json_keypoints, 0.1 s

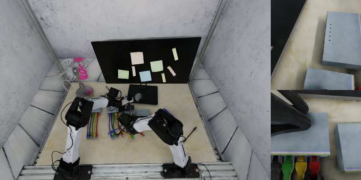R 346 -26 20, 75 -4 -66, -5 -100 0, 6. L 425 -10 38, 10 -80 -60, -99 -12 0, 14. Camera -146 -47 877, 67 -1 -74, -1 -100 -1
{"right": {"points": [255.7, -20.9, 99.2, 346.3, -13.1, 19.9, 344.9, -38.6, 20.0]}, "left": {"points": [413.5, 85.4, 109.2, 407.9, -12.1, 37.4, 441.9, -8.1, 37.6]}}

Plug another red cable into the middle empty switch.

{"right": {"points": [256.6, -20.5, 98.9, 347.8, -15.9, 20.4, 346.7, -35.8, 20.4]}, "left": {"points": [411.6, 84.2, 101.4, 404.6, -11.4, 27.3, 438.5, -7.4, 26.8]}}
